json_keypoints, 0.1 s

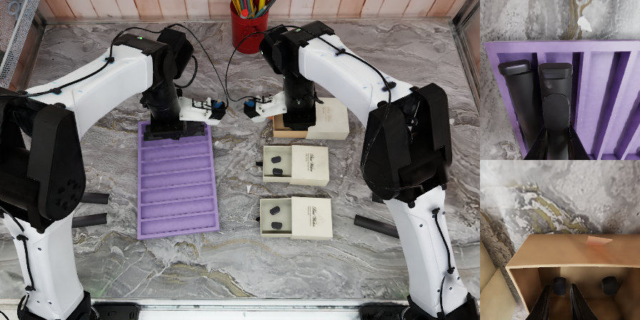R 412 -118 21, -5 -15 -99, 100 -5 -4, 22. L 389 162 34, 0 0 -100, -99 -11 0, 20. Camera 29 8 693, 40 1 -92, 0 -100 -1
{"right": {"points": [417.2, -100.2, 139.8, 390.5, -117.1, 22.2, 432.5, -119.4, 20.5]}, "left": {"points": [388.5, 161.5, 154.0, 368.7, 159.8, 34.0, 408.9, 164.3, 34.1]}}

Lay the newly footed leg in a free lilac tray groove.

{"right": {"points": [417.6, -97.1, 137.3, 391.9, -111.4, 19.1, 433.2, -114.0, 17.7]}, "left": {"points": [386.8, 162.0, 146.9, 376.1, 161.1, 26.9, 395.9, 163.4, 26.8]}}
